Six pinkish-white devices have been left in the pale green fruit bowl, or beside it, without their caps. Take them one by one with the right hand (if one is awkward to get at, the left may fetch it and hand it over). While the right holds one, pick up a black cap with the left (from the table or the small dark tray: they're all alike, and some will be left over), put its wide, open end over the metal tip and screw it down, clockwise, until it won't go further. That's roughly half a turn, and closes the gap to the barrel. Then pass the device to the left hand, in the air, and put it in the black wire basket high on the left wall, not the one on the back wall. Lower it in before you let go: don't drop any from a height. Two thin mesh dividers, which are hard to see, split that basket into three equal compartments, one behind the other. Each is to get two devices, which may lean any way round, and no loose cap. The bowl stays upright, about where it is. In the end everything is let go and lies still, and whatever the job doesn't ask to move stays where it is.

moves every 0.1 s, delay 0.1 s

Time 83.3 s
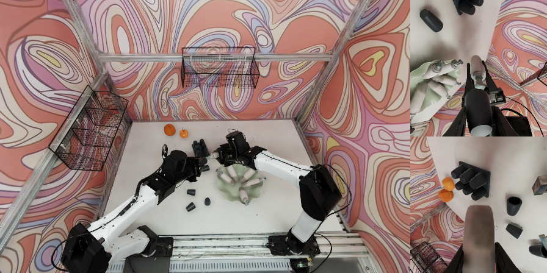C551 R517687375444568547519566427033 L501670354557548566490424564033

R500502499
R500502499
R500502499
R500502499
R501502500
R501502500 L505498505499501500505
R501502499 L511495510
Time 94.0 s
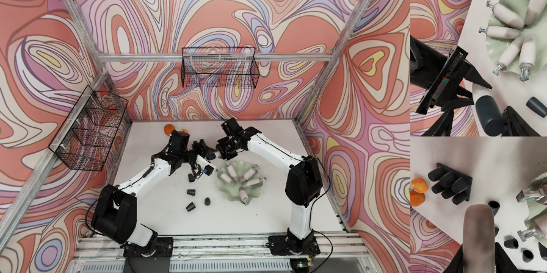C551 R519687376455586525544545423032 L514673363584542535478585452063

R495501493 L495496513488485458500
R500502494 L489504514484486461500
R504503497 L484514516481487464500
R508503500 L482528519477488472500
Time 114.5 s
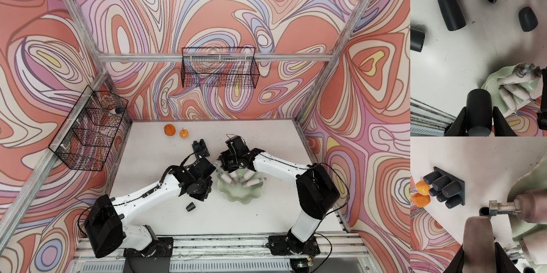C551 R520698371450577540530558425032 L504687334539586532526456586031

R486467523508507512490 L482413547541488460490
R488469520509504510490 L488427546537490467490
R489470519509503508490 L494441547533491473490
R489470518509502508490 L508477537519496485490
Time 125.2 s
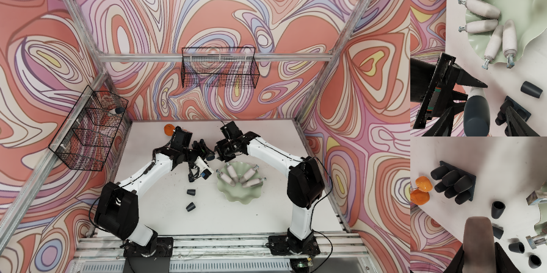C551 R517690376453583529541550424032 L510678363572562531446578468062

hold
L505501503499500500500
L509503506498500500500
L511503508498501500483
L512499510498500499483
L510492509500500498490
L506494505
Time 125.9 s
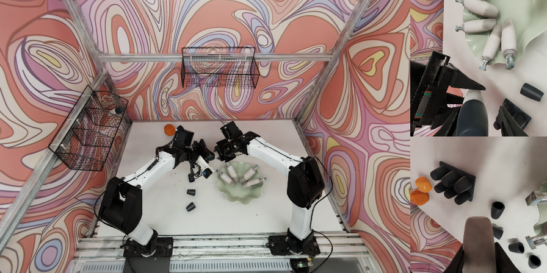C551 R517690376453584529542549424032 L512681365572564528445577466046

L503492503501499499460
L500491503502499499460
L498496501500498501471
L499496500500499501471
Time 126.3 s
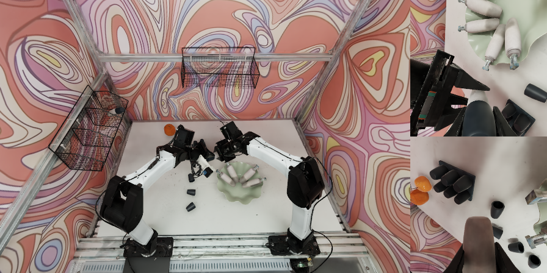C551 R517690376453584528542549424033 L512680366573562528446578468031

R500499501501500501529 L500496500500499501471
R500499501501500501529 L500496500
R499499501501500501525 L500496500
L501494502
R501501499 L501493503
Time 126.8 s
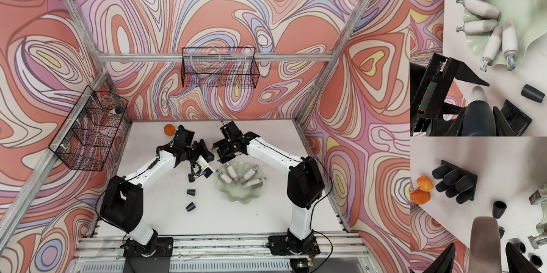C551 R517690377452583530541551424059 L512681365572564528445576466031

R501501498 L502492503
R501502498 L502492503
R505490494501498500505 L502492503
R510478491502497500505 L501494502
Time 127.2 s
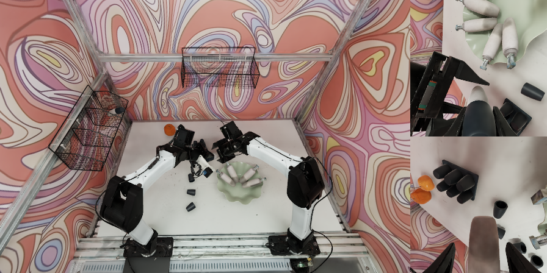C551 R516689377452583530541551425061 L512680366571564529445577466031

R515468488513488500500 L494488491
R519465487522481499500 L487481480499500500490
R520475485535471496500 L472469471497494502490
R516483488545464493500 L460462466494488504490
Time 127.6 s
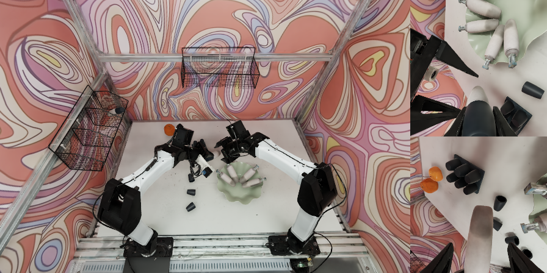C551 R523679370446575537553565446063 L508672361571563531446577466031

R512493487550461490500 L443459478489468504490
R509495489553462488500 L433458492486452504490
R507494490556463487500 L430459508487438499490
R507493490558465487500 L428461519489431495490
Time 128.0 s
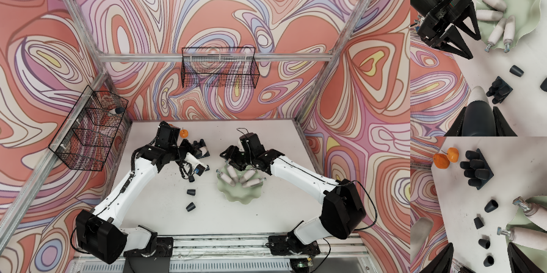C551 R528682363439565545570571493063 L493656358556566550461574446031

R507491491560467485500 L429465523493428489490
R507491491561470484500 L428464525497427485490
R506489491562472483500 L430469528502428483490
R507488490563474483500 L431470531507429481490
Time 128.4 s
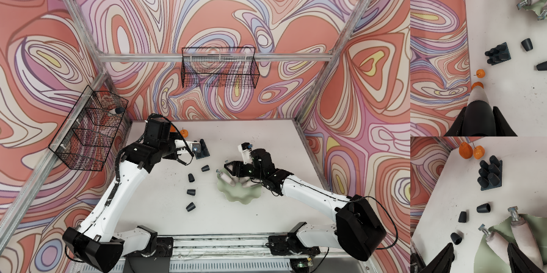C551 R533685356432550554573548548063 L475643365521564574512573433031

R507488489563477482500 L433467533514431477490
R508489488563480481500 L434462533520432475490
R505515486548481479500 L435457528528434474490
R504541484533482476500 L436450524534436473490
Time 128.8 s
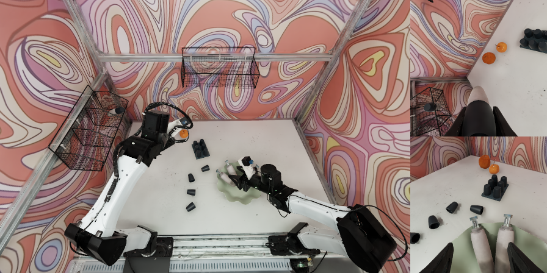C551 R537690349427535559563501578063 L458634374482554582561571466031

R497533496518489484500 L436451521539438474490
R491516508508495493500 L437452519542439475490
R490494512506498500500 L437458520543442479490
R491487512506499503500 L436462521543444482490
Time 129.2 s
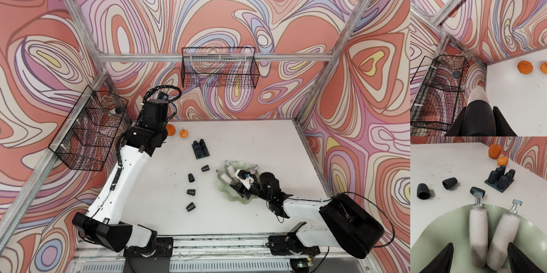C551 R537700348428540556556486582063 L442621381447535577578555530031

R493489508505499502500 L433475524534452489490
R495494506503499501500 L431486526524459494490
R495496505 L433500528512470498490
R495496505 L438508530504479500490
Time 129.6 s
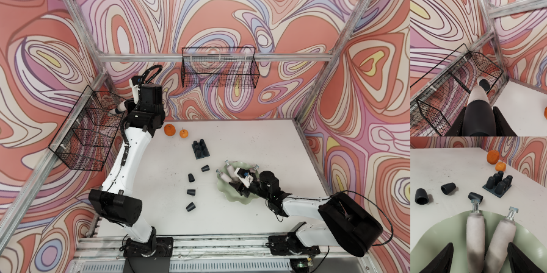C551 R536699349427538557555484582063 L421616391421524556561534572031

R496497504 L453509523501485502490
R497498502 L466506516500490502490
R498499500 L483502509501494502490
L492499504501496502490
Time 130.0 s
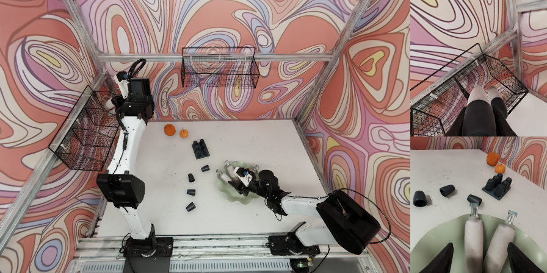C551 R535698350427536557555483582063 L409619397415524547552534578031

L495499502500497502490
L495501502500497502490
L495502502499497502490
L495504502499497502490
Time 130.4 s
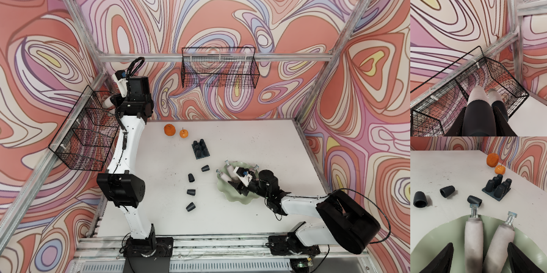C551 R535698350426536557555483582063 L409617397415523547552532579031

L495504502499497502490
L496502500499497502490
L497501499
L498501499
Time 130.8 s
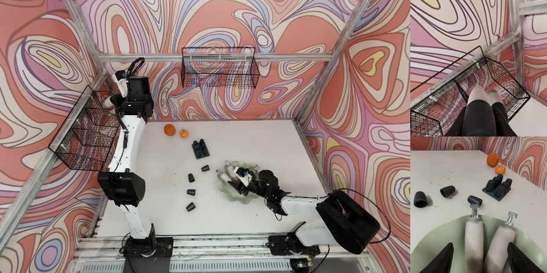C551 R535698350426536557555483582063 L408618398414522545550533580031

hold
hold
hold
L500502500
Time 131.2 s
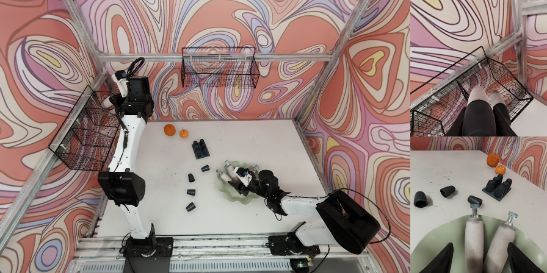C551 R535698350426536557555483582063 L408618397413522544549534580031

L500502500
L500502500
L500502500
L500502500
L501502500
R497506503499499498477 L495507510504500496490
R493511505499498496477 L490512520509499493490
R491519506497497494487 L481520530513497491490
R491523505497497493500 L477523536515497489490
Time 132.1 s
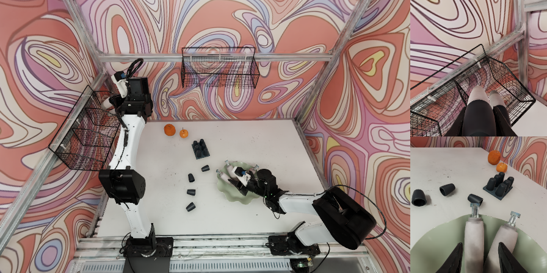C551 R533701351427540555553483583041 L404623401412523542547531582031

R494517504497498495500 L477524533513498488490
R497509502 L479523528511498488490
R499502501 L484521519507499489490
R499502501 L488521513504500489490
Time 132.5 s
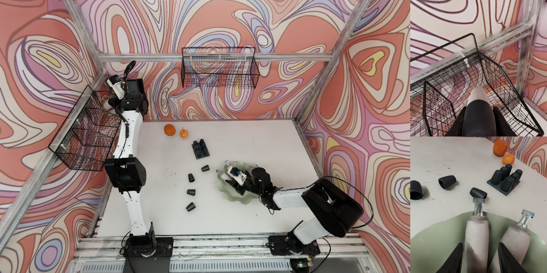C551 R532705353427543553551482584041 L395633411412528539545520587031

R498508501497500500500 L492519509501501489490
R496512502495501500500 L494516507501501490490
R495515503494501499500 L498513505500502492490
R494513503495500499500 L500511503499502495490
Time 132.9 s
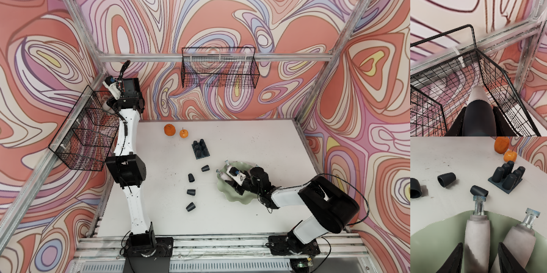C551 R530708353428547551550485585041 L391635413413532538544514589031

R495512505496500499500 L502508502498502497515
R496514504495501499500 L503504501498502498515
R497512502495501499500 L503504501498502498514
R499509500496501499500 L503503501499502498500
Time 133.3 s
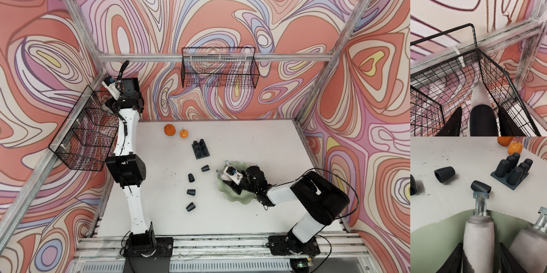C551 R529712355429549549550486586041 L391636413414533538544514589044

R501506499 L510488498503505502500
R502506498 L516473496507508505500
R502506497 L532462483507513507500
R502506497 L543449470508516507500
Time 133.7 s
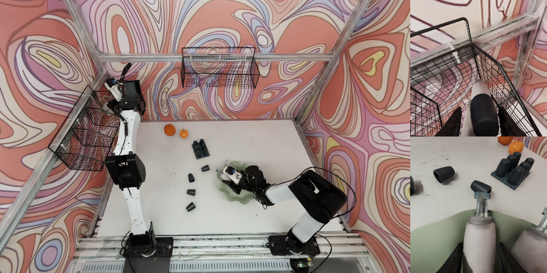C551 R528712355428549549550487586041 L394638414415530543549514586045

R502506498 L558447451504519506500
R502506498 L570448446504522504500
R502506498 L581476455495530500500
R502506498 L587508466485536497500
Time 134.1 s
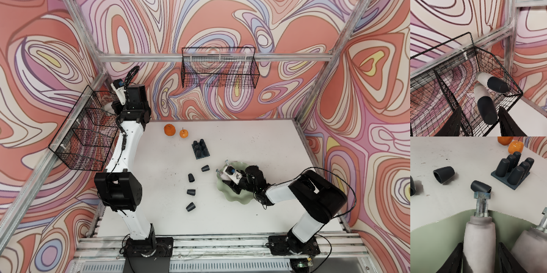C551 R528712355428549549550487585041 L416625395426527562567517572045

R502506498 L586542482475539494510
R502506498 L583565491467539493510
R502506498 L582575499464538492506
R502505498 L582577502463537491500
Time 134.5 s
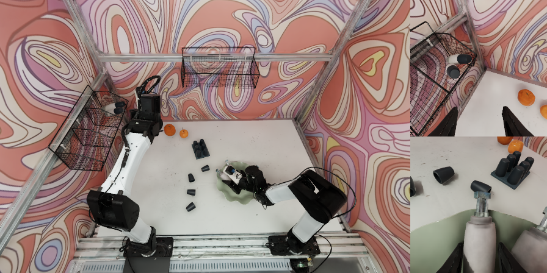C551 R528712355428549549551488585041 L437637393449545573586526543054

R502505498 L583578500462535490500
R502504498 L582574495463534489500
R502504498 L581565488464532487500
R502504498 L580558483465529486500
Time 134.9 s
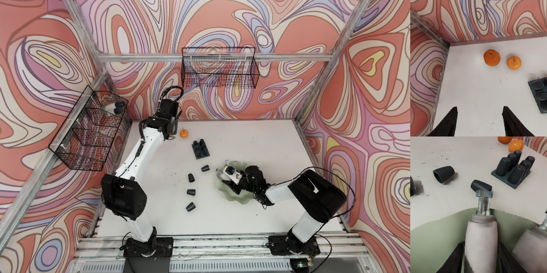C551 R528712355428550549551488585041 L459662395476574562596528503055

R502504498 L579557482464527485500
R502503498 L578559479462525486500
R502504498 L573561481463521487500
R502503498 L568561483464518489500
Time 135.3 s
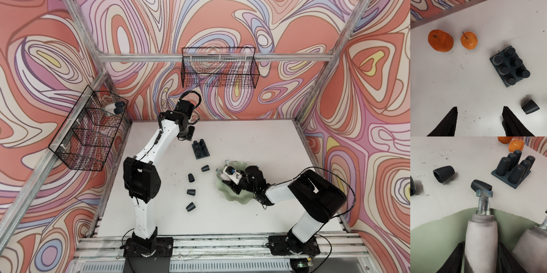C551 R528712355429550549550488585041 L481680397498592538596512475055

R502503498 L547567482468512494500
R501503498 L528572479471507498500
R501502499 L512553475478504500500
R501502499 L508528480485502500500
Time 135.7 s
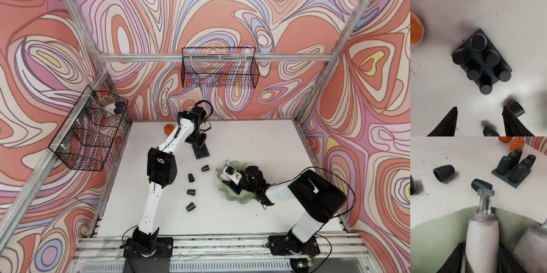C551 R528712355429550549550488586041 L491705396502599511594502465055

R501502499 L507505485492502498500
R501502499 L507496487495501498500
R501502499 L507497486495501498500
R501502499 L507497486495501498500
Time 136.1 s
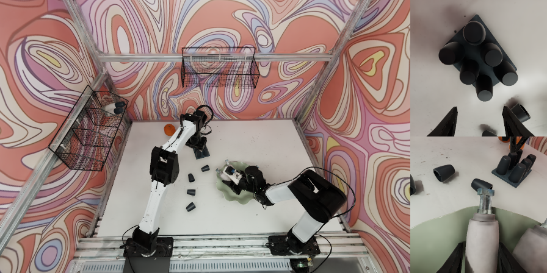C551 R528713355429550549550488586041 L491706396502599510594502465055

L507497486495501498500
L507497486495501498500
L506497487495501498500
L505497490496501499500
R499496503 L503497494
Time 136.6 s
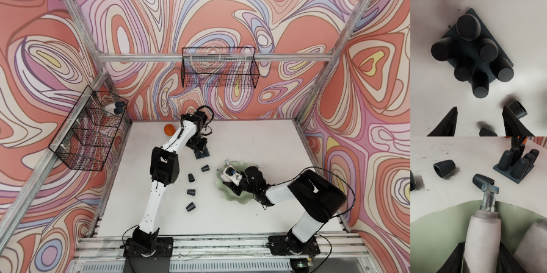C551 R529715353430554547550490586041 L493706393503600506593499464055

R497491505504500503500 L501496498
R496488506504499503500 L500498501
R496488506504499503500 L500498502
R496489506504499503500 L500498502
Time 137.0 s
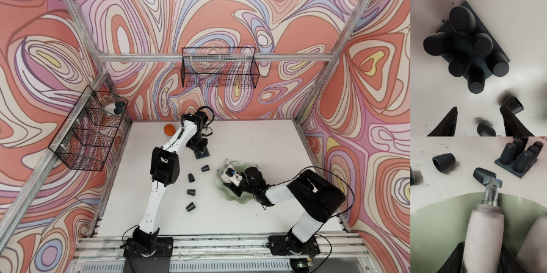C551 R530716353431555547550490586041 L493705392503600505593499464055

R495489505504499503500 L500499502
R495489505504499503500
R496490504504499503500
R496492503503499502500
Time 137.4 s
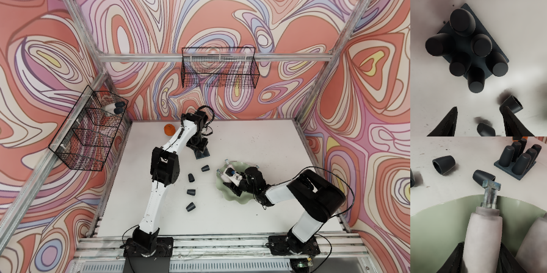C551 R529715354430553548550489586040 L493705392504600505593499464055

R497494502
R498495501
R499496502
R499497501
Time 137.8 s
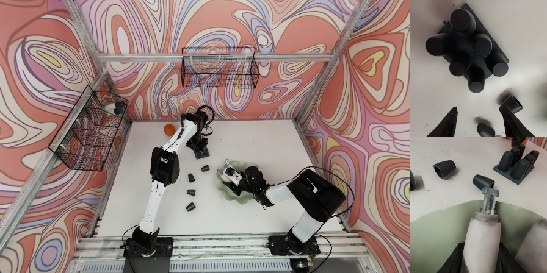C551 R528714354429551548550488586040 L493705392504600505593499464055

R499498500
hold
hold
R501499501500501500460 L497510505499498500500
R501499500500501500460 L494520508498495501500
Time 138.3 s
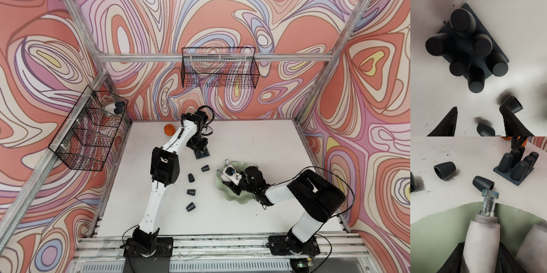C551 R528713354429551548550488586034 L493705392504600506593499464055

R501500500500501500467 L494529508496495501500
R501500500500500500467 L496537505494497502500
R501500500500500500467 L496535504494498502500
L496529506496499502500
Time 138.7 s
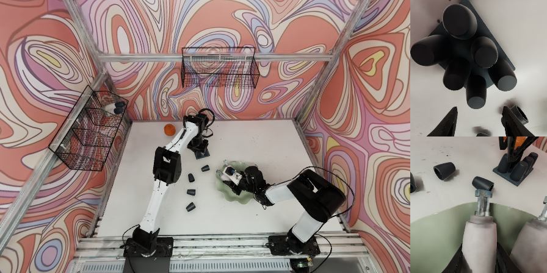C551 R528713354429551548550488586033 L494714393502600501594499466055

R504494498502500501490 L495517505
R508489496505501501490 L495509503
R512483492507500502490 L496502500499500500460
R515480490508500502490 L498500499499501500460
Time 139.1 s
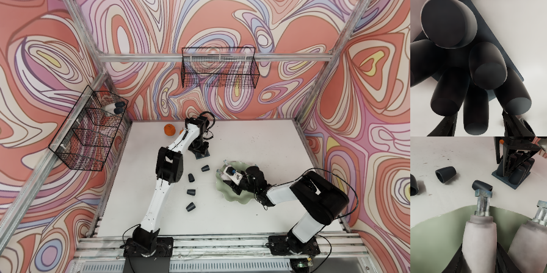C551 R529710353428548550550486586033 L494717394501600500594499466036

R515479487508498502490 L497500498499501500465
R513479483508495501490 L497500499499501500471
R503470490511488500490 L497488500503501499471
R493462499514481498490 L497475500506501498471
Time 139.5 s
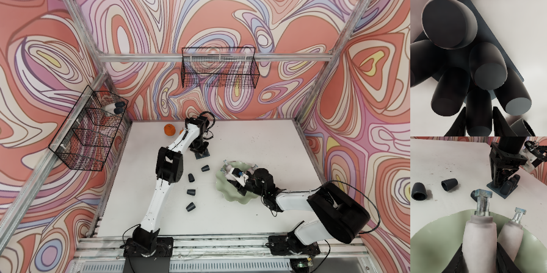C551 R533699350425539553548478585033 L494717394501600500594499466030

R483468511515474496490 L502453504511497494490
R475474518515469495490 L507430510517493490490
R471483520517465495490 L510417503522477480490
R470492519518462496490 L509417491524462472490
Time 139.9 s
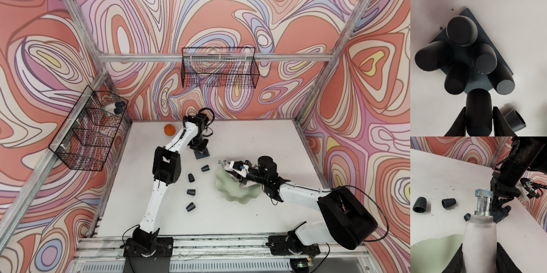C551 R526684360412530538523456587033 L495702393510599513597494477031

R472499519520463499490 L505430473518450464490
R474503520520464502490 L507437472516444458490
R478508516517469503490 L510446469511444453490
R480510514513474503490 L510452466506446450490
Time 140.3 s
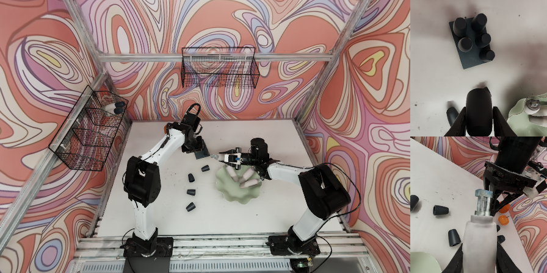C551 R518683370404523516498438578033 L492687377528589535589462526030

R487509507508482503490 L511452464502450446490
R492509503503489502490 L510450463499453443490
R497511499498494500490 L509448462496458440490
R499511499497496500490 L509447461494462438490
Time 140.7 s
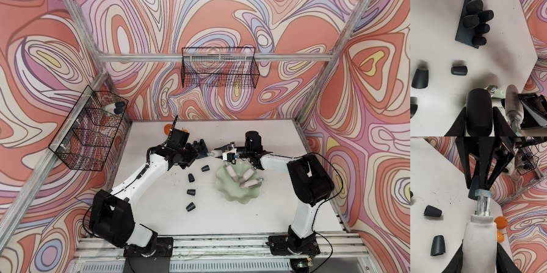C551 R515682372402519507492431572033 L493676360548571552538430560030

R499512500496497499490 L513448468496472443490
R500514499495498499490 L517450474500481448490
R500514500495498499490 L519479494498488467490
R500515500495498499490 L518508509495493484490
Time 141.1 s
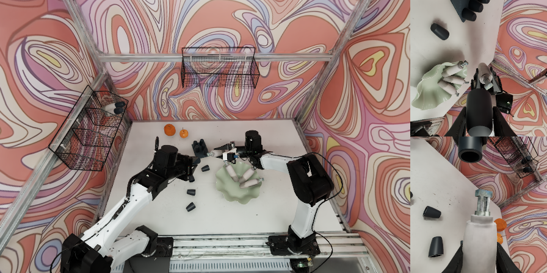C551 R515682372402519506491431572033 L496667351561550561495425566030

R501513500495499499490 L513513514496496494490
R501508500497499499490 L507508510499498497490
R501502499 L503495505503499496490
L502489505506499496490
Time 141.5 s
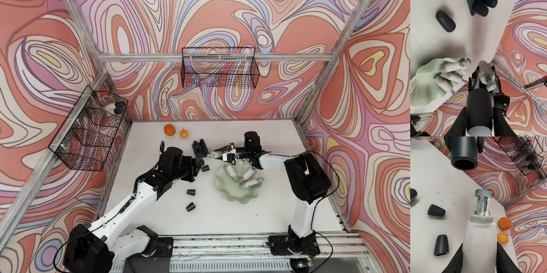C551 R515685372402520505490434574033 L499673353561554558491432573030

L501490504506499497490
L501491504506499497490
L501492502505500498490
L500494502504500499490
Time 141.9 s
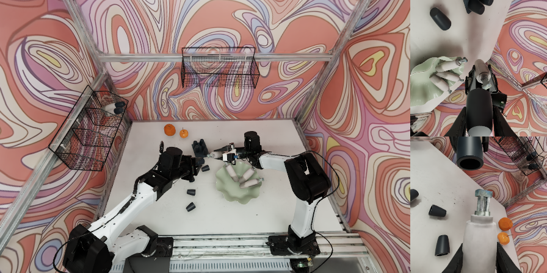C551 R515685372402520504490434575033 L499671354562550560489429570030

L500496501
hold
hold
hold
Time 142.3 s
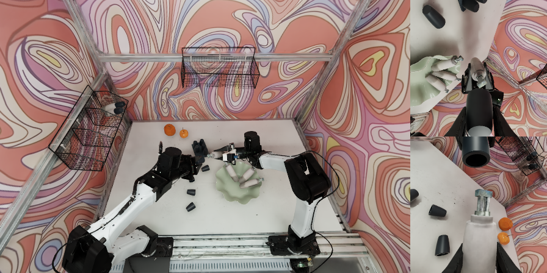C551 R515685372402520504490434574033 L499670355562549561488428569030

hold
L507497506500501500505
L514492512
L519497518498502501500
L521498521497502502500
